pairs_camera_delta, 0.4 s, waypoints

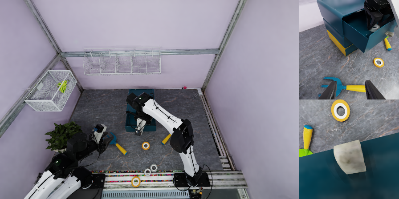R -29 141 822, 6 53 84, -95 -22 21, 45. L -230 207 729, 53 -24 81, 80 45 -39, 45. Camera 899, -1 -64 -77

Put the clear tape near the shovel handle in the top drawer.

R: position x=+1 y=-3 z=-4 rotation rx=+0.9 ry=-0.7 rz=+0.6 grip=-45 | L: position x=+0 y=+0 z=+0 rotation rx=+0.3 ry=-0.4 rz=-0.4 grip=+1
